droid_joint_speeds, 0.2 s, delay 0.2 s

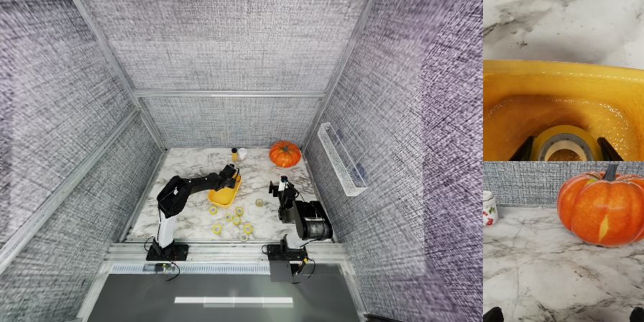R joints -1 89 12 63 -2 -2, 362 -307 98, 97 1 -24, 1 -100 3, 93. L joints -40 121 80 -17 -11 -19, 410 2 30, 53 -19 -83, -32 -95 1, 48. Camera -123 -70 878, 65 0 -76, 0 -100 0

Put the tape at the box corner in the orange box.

[0.00, 0.00, 0.00, 0.00, 0.00, 0.00, 0.01, 0.00, 0.00, -0.01, 0.00, 0.01, -0.01, 0.61]
